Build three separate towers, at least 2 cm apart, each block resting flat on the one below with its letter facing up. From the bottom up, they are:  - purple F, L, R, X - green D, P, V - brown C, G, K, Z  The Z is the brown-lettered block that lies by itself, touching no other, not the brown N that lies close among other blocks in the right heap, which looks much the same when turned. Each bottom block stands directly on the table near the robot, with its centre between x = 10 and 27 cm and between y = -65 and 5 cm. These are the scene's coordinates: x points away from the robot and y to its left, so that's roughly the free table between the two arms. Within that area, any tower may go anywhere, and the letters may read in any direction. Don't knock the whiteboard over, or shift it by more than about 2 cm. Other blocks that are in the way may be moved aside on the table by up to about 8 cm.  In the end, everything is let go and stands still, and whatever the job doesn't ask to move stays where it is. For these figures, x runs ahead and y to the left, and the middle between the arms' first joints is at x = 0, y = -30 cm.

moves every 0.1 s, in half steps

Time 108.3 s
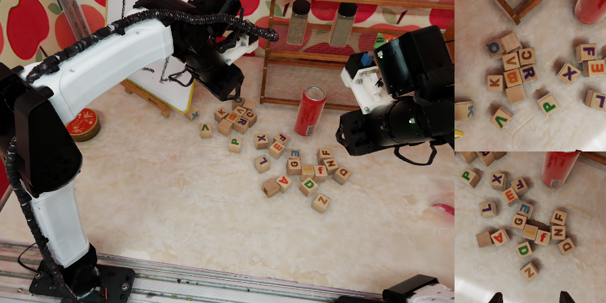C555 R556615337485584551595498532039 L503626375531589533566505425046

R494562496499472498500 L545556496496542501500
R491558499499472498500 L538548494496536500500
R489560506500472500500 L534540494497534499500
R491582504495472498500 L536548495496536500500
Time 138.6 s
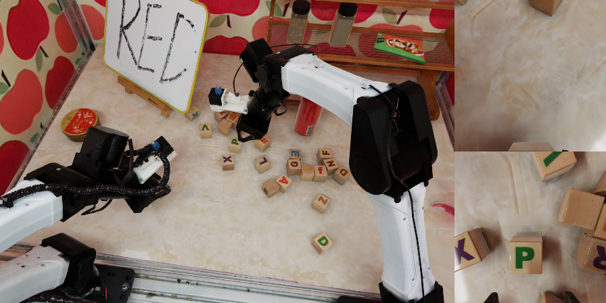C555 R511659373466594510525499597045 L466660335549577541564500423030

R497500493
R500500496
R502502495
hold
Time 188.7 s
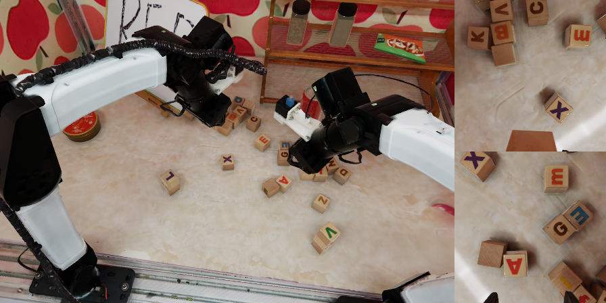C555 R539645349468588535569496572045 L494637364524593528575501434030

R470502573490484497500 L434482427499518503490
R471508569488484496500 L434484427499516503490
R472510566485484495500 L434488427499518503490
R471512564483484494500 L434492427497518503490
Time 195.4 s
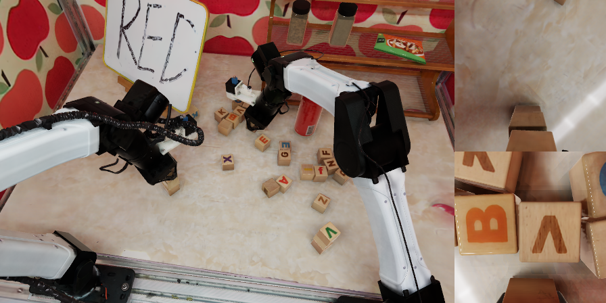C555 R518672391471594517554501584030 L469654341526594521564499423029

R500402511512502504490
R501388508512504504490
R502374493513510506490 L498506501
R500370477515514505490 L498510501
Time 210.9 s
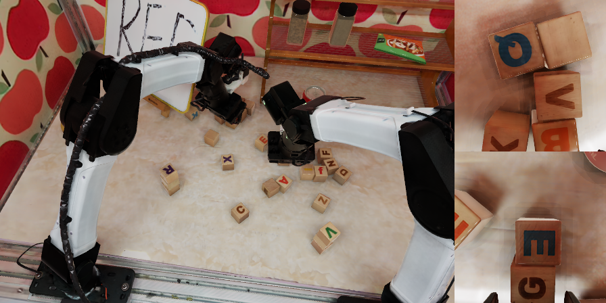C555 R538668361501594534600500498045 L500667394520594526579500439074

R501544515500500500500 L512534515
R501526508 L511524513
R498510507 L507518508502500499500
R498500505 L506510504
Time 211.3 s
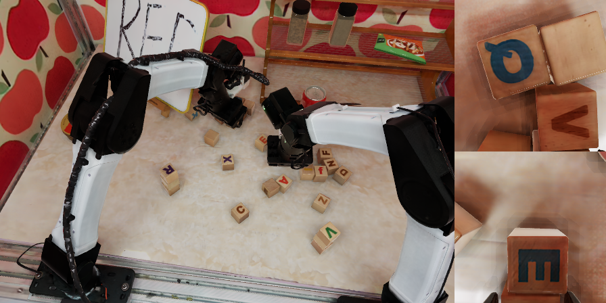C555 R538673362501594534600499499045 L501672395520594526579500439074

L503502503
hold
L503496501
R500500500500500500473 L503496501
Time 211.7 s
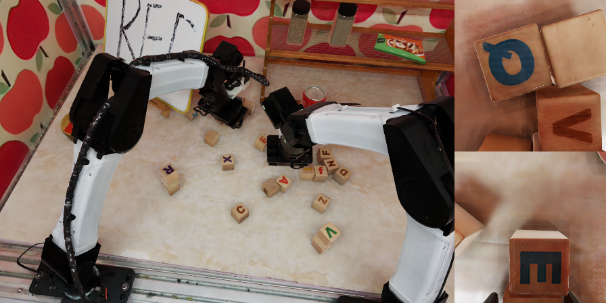C555 R538673363501594534600500499040 L501673395520594526579500439074

R500500500500500500473 L503496501
R500500500500500500485 L503496501
R500500500500500500490 L503496501
R500500500500500500490 L503496501
R500500500500500500490 L503496501
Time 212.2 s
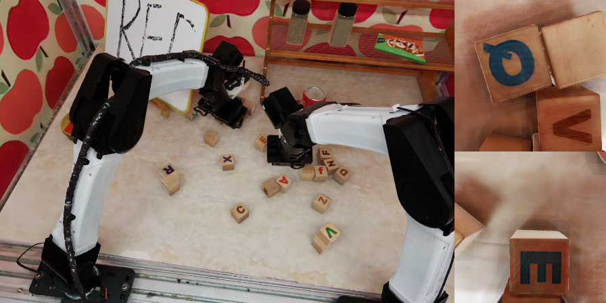C555 R538673363501594535600500499029 L501672395520594526579500439074

R498472505503500501490 L503496501500502500474
R495444508508500503490 L501496502500502500474
R497426503505498502490 L504468500506500498485
R496408501504496500490 L509438496509500495489
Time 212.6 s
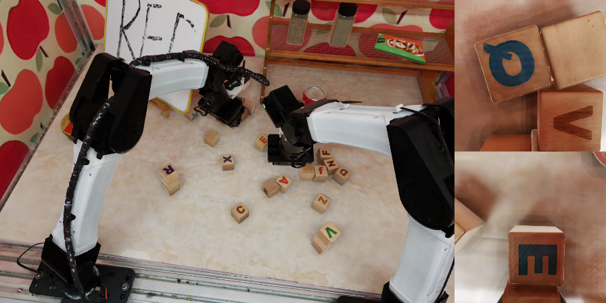C555 R538670362501594534600499499029 L501672395520594526580500439059

R493390498505486502490 L512438487511498494489
R494384489503478501490 L516438479511498494489
R496408484500480500490 L514446480509498495490
R488418464500476500490 L515458477508498493490
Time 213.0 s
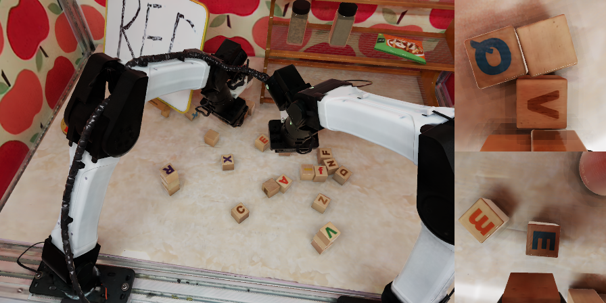C555 R537657362498594535600500507029 L504668392521594528579500439059

R479428446500472500490 L512468474506496493490
R477432438500472500490 L509470473505496496490
R466438427503468501490 L511464479507498495490
R466452417500468500490 L514462480508498493490
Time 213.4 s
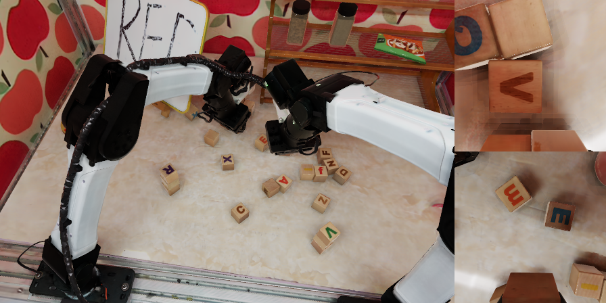C555 R533649354492593536598500521029 L505669387521594527579500439059

R468466416497470499490 L513466478508498493490
R465468415498470501490 L507486480505498496490
R462470418501470502490 L504506483502500499490
R463472420501472502490 L501518485498500501490
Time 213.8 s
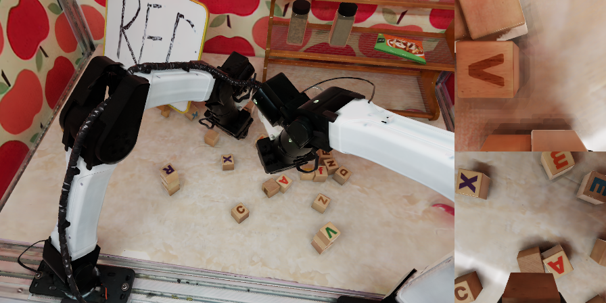C555 R527646342487593533593500536029 L506671384520594526579500439059

R457474420503472503490 L499510492
R455480421503470503490 L499504496
R460484428503472503490 L499502496
R457492433504472505490 L499504496
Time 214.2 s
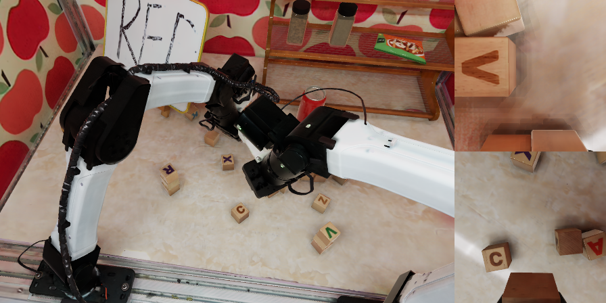C555 R519645330482593531586500551029 L506671383520594526579500439059

R450498436505470507490 L499502496
R461496455505478507490 L499502496
R466516479504480505490 L499502496
R473534497501484504490
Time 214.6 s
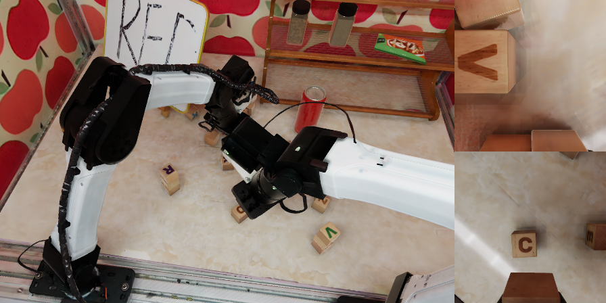C555 R514648323478593528579500561029 L506672383520595526579500439059

R483542500500488500490 L500496500502500499517
R491538499497492497490 L503494501502500499517
R492516501 L504464505505500496513
R492500501 L505434509509500495500
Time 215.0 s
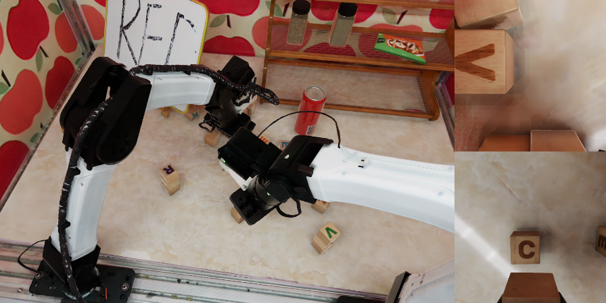C555 R513654322480594526577499564029 L506672383520594526579500439075

R493496503 L505428509509500495500
R494496502 L502414506507500495500
R496496500 L500412500
R496496500 L493406494502500499500
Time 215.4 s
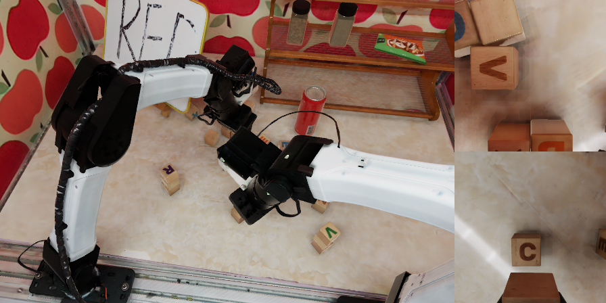C555 R513654323479594526577499564029 L506664383522593528579500439075

R497496499 L492404490
R498496501 L493416492
R498496501 L493424494
L493436494
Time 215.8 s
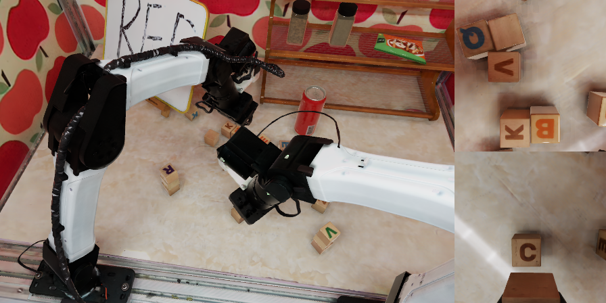C555 R513654323479594526577499564029 L507654383522593528579500439075

L494442496
L494446496502500499500
L493458494
L493472494500500500500
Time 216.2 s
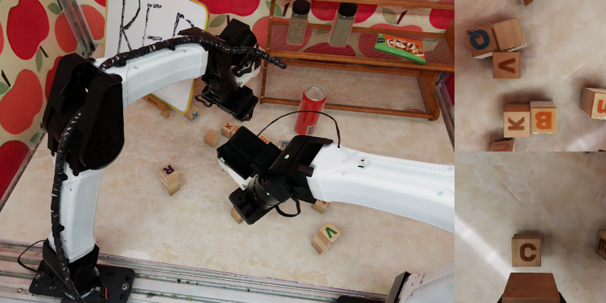C555 R513654323479594526576499564029 L506650383522594528579500439075

L497480497501500502500
L498484501501500502500
L499490503499500503500
L499496503
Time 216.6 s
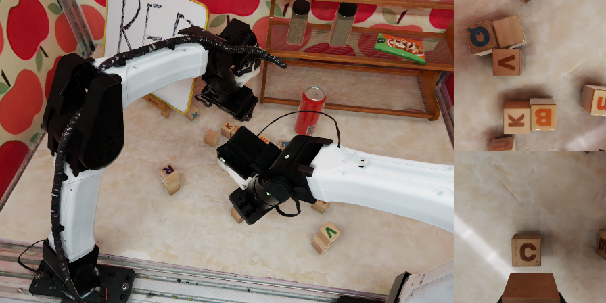C555 R513654323479594526576499564029 L506650383521594527579500439075

hold
hold
hold
hold
hold
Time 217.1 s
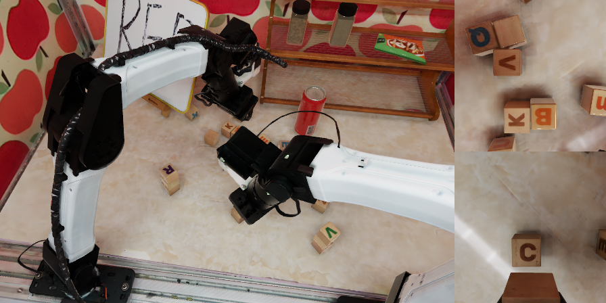C555 R513654323479594526576499564029 L506649382521594527579500439075

hold
hold
hold
hold
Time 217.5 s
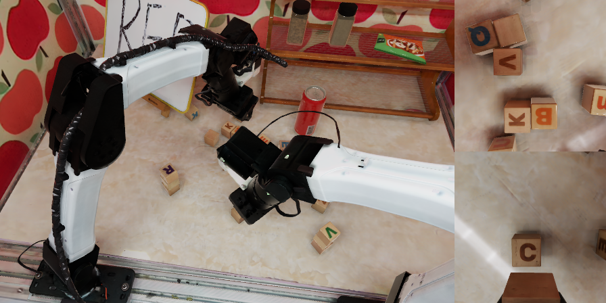C555 R513654323479594526576499564029 L506650383520594527579500439075

hold
hold
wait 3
R485514510503500503490 L497472497503498497470
R470530518505500507490 L492446495506496493470
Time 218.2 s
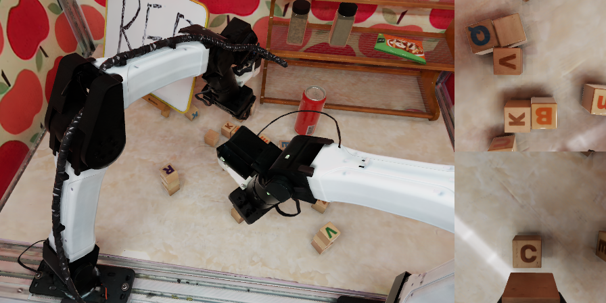C555 R512653323477593527576500564029 L506649382520594527579500439054

R468546518 L476438481506494493484
R477566513499500498490 L461434472508492493500
R496568501495500493490 L442436456507490495500
R506558493495500491490 L427450449505488496500
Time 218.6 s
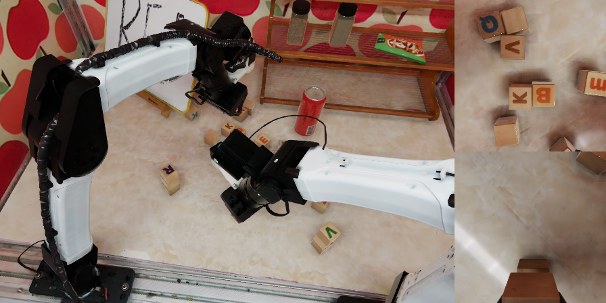C555 R508659326475593529576501564029 L501642377521593529580500440046

R512544491495500493490 L432468457501488497500
R510536492495500493490 L431476458501486497500
R508534493495500493490 L430478456501486497500
R507532491495500493490 L422480446500486500500
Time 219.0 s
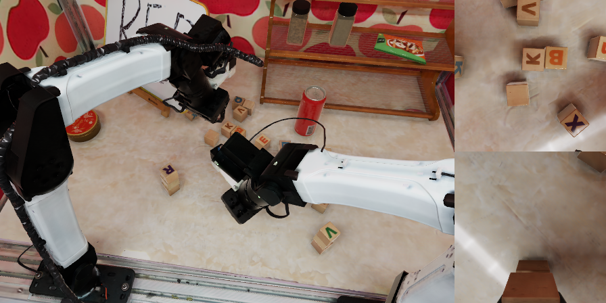C555 R508660326475592529576501564029 L491640370519594529583500445046

R509532490495500491490 L441478463503490497500
R512532491495500491490 L441480463503490497500
R512532491493500492490 L434488455500490500500
R510528492495500493490 L423490444498488501500
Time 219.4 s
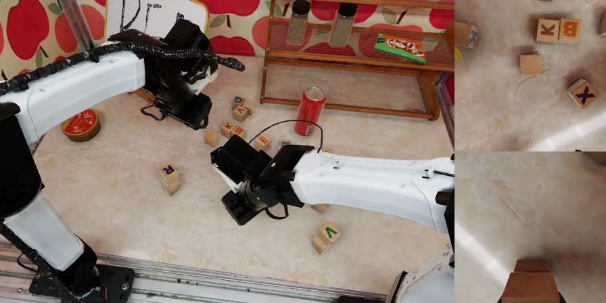C555 R509662325477593527576500564029 L482638364518594529585500448046

R506516493 L439488457500490500500
R501506497 L438488455500490500500
L434494450500492500500
L419500439498490501500
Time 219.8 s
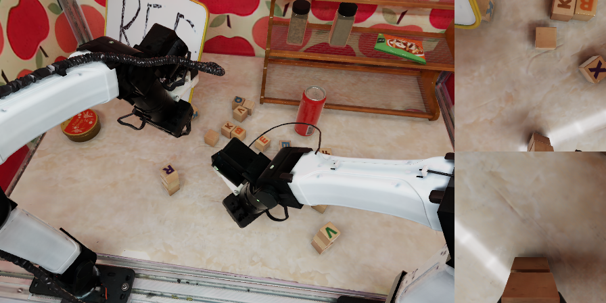C555 R510664325478594527576500564029 L473637357516594530588500452046

L437496453498492501500
R499504498 L441496452498494501500
R502508499 L438502449498496501500
R502510499 L425510437496494501500
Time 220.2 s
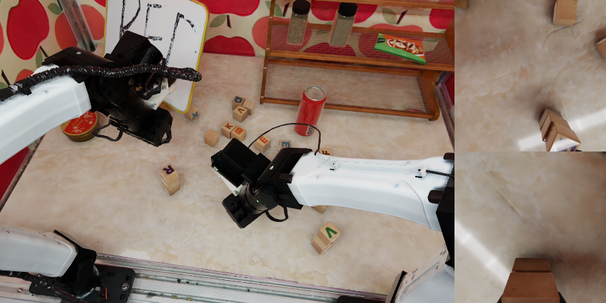C555 R510664325478594527576500565029 L463636351514594531590501457046

R502508499500500500517 L420506436497494499500
R500504500500500500517 L423506437499494498500
R500500500500500500513 L445510450
R499476503501500502500 L457516459499500498500
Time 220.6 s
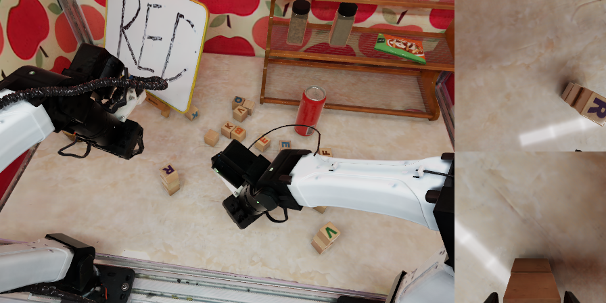C555 R510665325478594527576500565045 L451635344511593534593502463046

R497450503502500506500 L461522466499500498500
R498430501501498504500 L466534472495498498500
R499410498501496504500 L480538480493498498500
R497412520501488502500 L495530487495502498500
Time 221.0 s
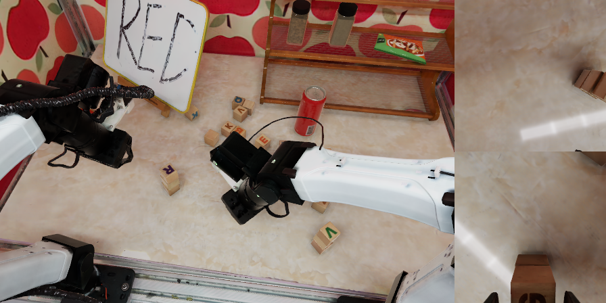C555 R509658325477593527576500565045 L446639341509594532594502465046

R502428538499482496500 L501522491
R502448561498480494500 L503512497
R507468574498482494500 L504508499
R506480577496482495500 L503508497
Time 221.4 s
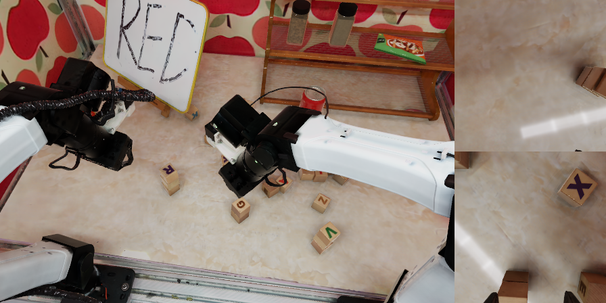C555 R507650336475593527572499570045 L446640341509595531594502465046

R505486547497486497500 L503508497
R501482553497486499500 L503506497
R501484559497486499500
R499482577497486499500
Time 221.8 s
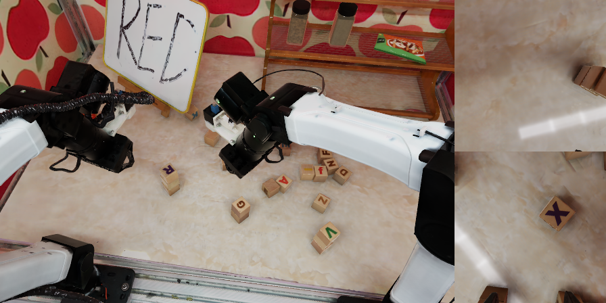C555 R507649346474593525568499573045 L446641340511594531593501464046

R505490586497488497500
R508494583495486498500
R506498573495486498500
R505502571493486498500
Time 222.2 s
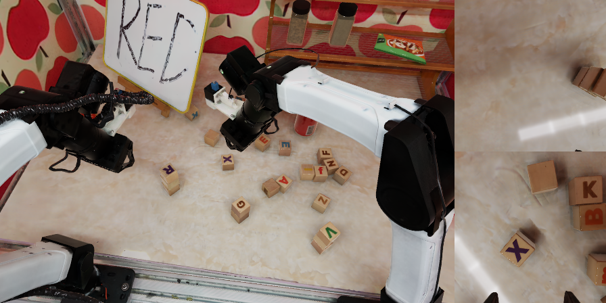C555 R507649362474594523565499576045 L446641340511594531593501464046

R504504571492486497500
R503506570493488498500
R501510566496490500500
R502510555496492500500
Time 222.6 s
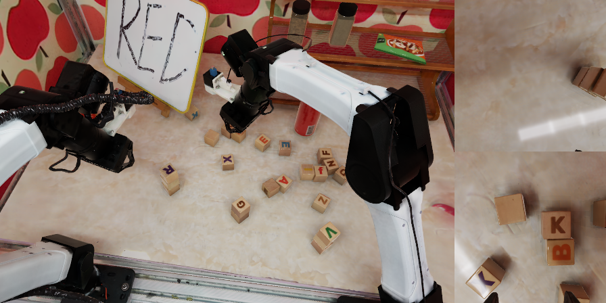C555 R506651375474594522562499578045 L446641340511594531593501464046

R498508550498492501500
R499504537496492501500
R501508525496494501500
R500510517
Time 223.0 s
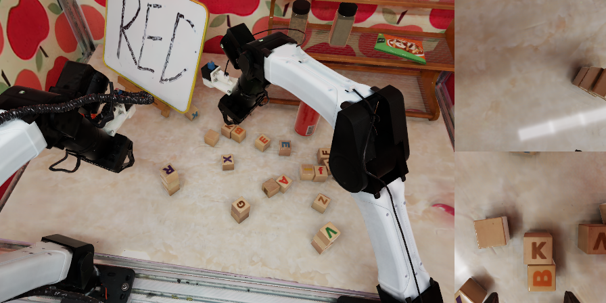C555 R505653382473594522560499580045 L446641340511594531593501464046

R499514513498498501500
R498512511
R497508514499498503500
R497502516
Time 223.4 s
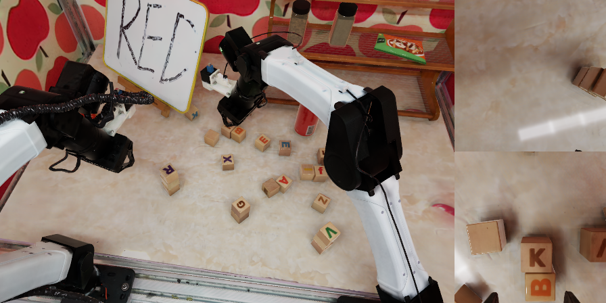C555 R504656383474594521560499580045 L446641340511594531593501464046

R497502514
R499506509
R499508509
R500508506
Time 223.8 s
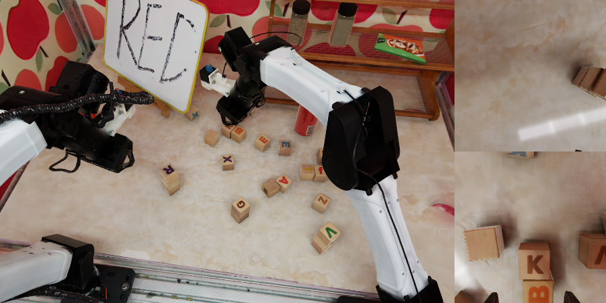C555 R503657384473594522560498580045 L446641340511594531593501464046

R501510504
R504510500
R504508500
R504508500
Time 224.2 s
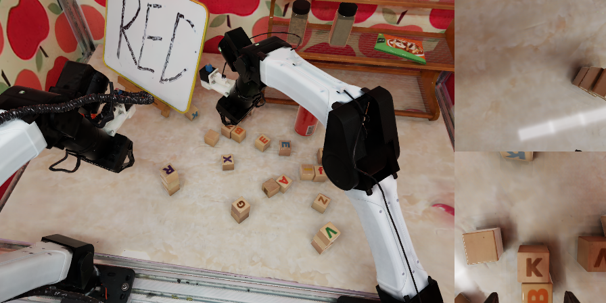C555 R503657384472593522559498580045 L446641340511594531593501464046

R504508500
R504508500
R504508500
R504504499
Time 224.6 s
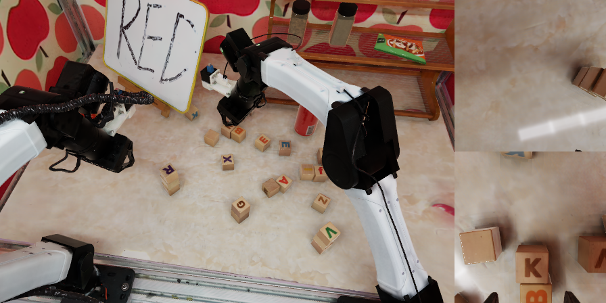C555 R504658384472594521559500580045 L446641340511594531593501464046

hold
hold
hold
hold
R494514507500500500494
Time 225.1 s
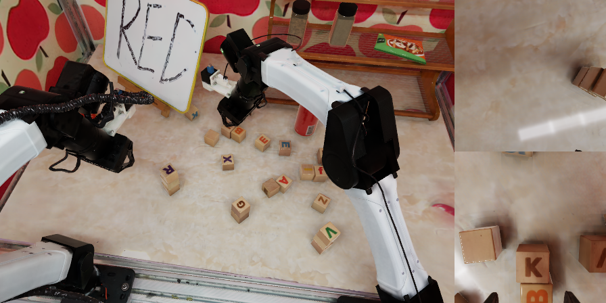C555 R504658384472594521559500581044 L446641340511594531593501464046

R488528513503500501494
R488538513
R488540509500500500500
R491524505
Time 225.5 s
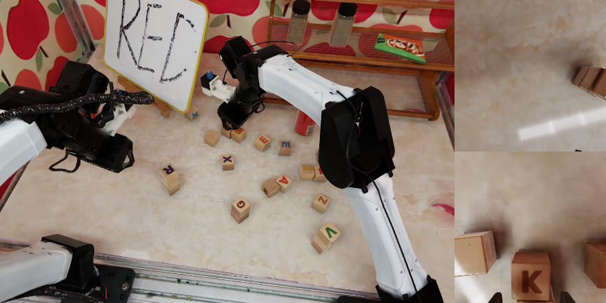C555 R503664385473594520559500581040 L446641340511594531593501464046

R491510505
R491498504
R491492505
R491492505
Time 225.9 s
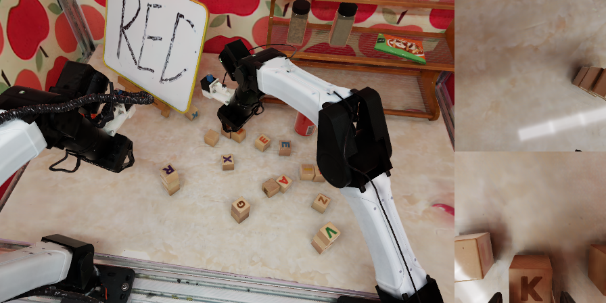C555 R503666385473594519559501581040 L446641340511594531593501464046

R493492505
R493492505
R495494504
R491510510
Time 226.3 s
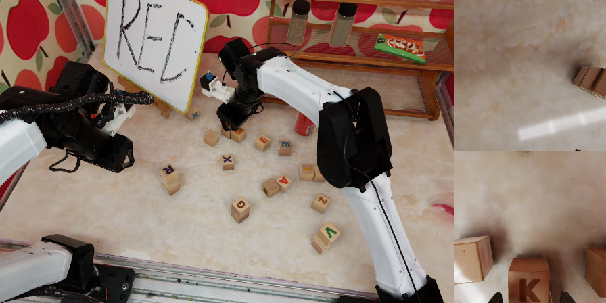C555 R503665386472594520559500581040 L446641340511594531593501464046

R486528514503502501500
R487540511
R489544504499500498500
R493530498
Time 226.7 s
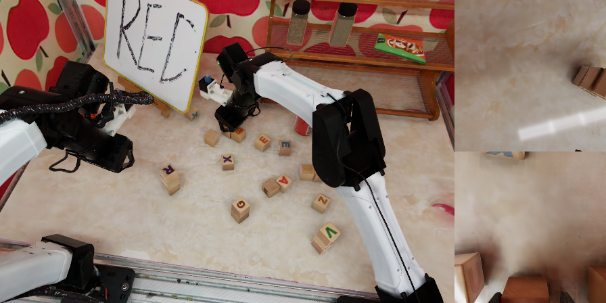C555 R501670388472594521559500580040 L446641340511594531593501464046

R496520495
R499510496
R500508496
R500508496
R500508496
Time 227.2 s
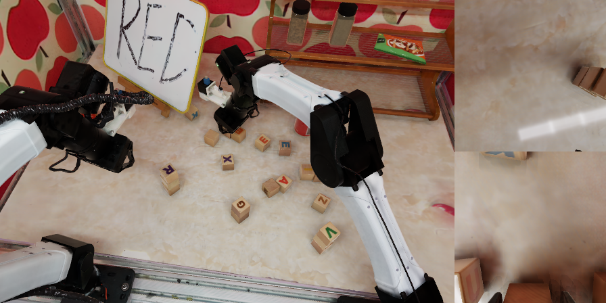C555 R500671388471593521559500581040 L446641340511594531593501464046

R502508495499502498479
R502508495499502498479
R505508496497502499488
R505508496497500499489
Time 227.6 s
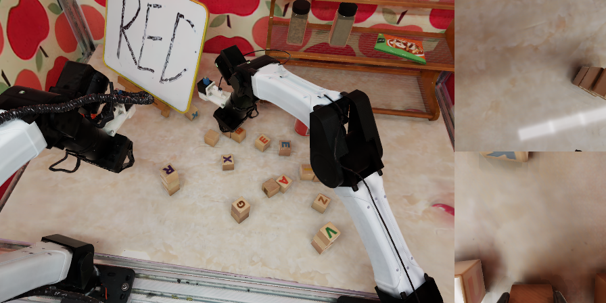C555 R500671388471593521559500580030 L446641340511594531593501464046

R505508496499500498489
R505508496499500498489
R504492494497500497490
R506478493
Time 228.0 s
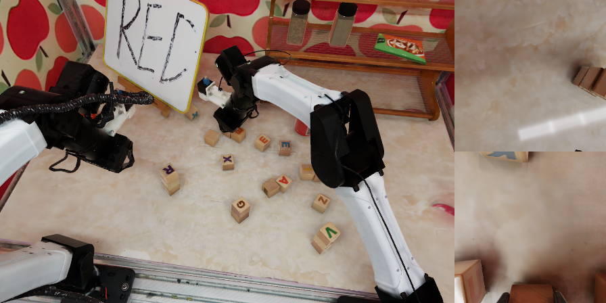C555 R500671388471593522559500580030 L446641340511594531593501464046

R507430491499502498490
R506382493503502501490
R502350495508506505490
R500330494512510508490
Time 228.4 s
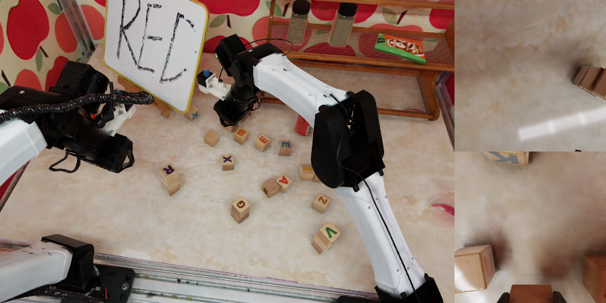C555 R501662387473594521561500579030 L446641340511594531593501464046

R507338461512514508490
R511344434512516508490
R517368414509514507490
R516390417510514509490
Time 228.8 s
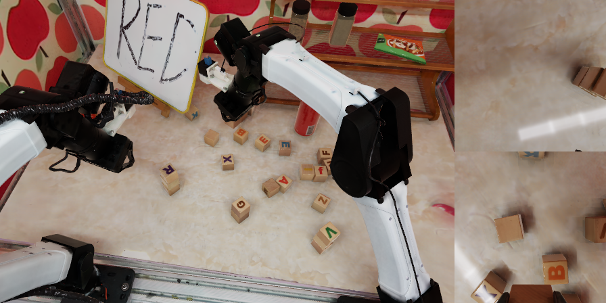C555 R503646375473594523565500576030 L446641340511594531593501464046

R517416425509514507490
R518434429509514507490
R514436430510514509490
R512432429510514509490
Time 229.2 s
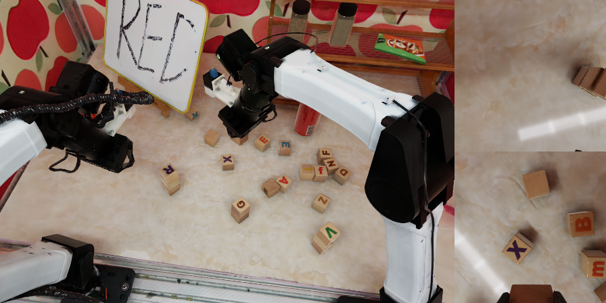C555 R507643360476595522569501572030 L446641340511594531593501464046

R503432458512510510490
R505438457512510510490
R511448449512512508490
R518454429509514507490
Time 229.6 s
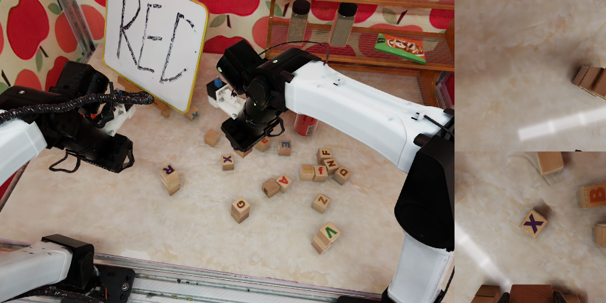C555 R509640350477595523572500569030 L446641340511594531593501464046

R509448450510510509490
R506448453512510510490
R509456450511512511490
R517464432509512507490
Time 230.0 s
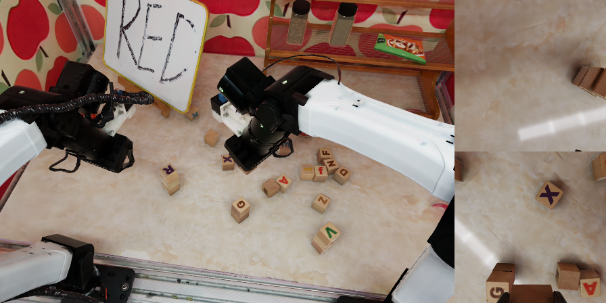C555 R511639339478595524574500567030 L446641340511594531593501464046

R508466424511510511490
R502466433511510513490
R501472451511510513490
R495486476510508509490
